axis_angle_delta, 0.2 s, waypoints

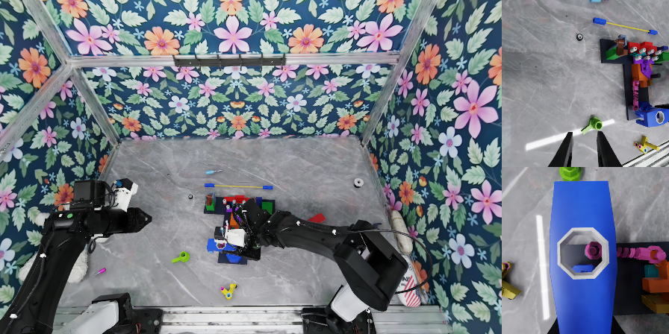R 195 -17 64, 4 50 -87, 100 -8 0, 26. L 245 258 177, 45 -38 -80, -13 -92 36, 24. Camera -119 -67 883, 62 1 -78, 0 -100 -1

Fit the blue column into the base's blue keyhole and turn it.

right position: -0.4 -0.3 -0.6; rotation: -0.74 -0.64 0.23 0.5; gripper: 1.5
left position: 0.0 0.0 0.0; gripper: 2.4
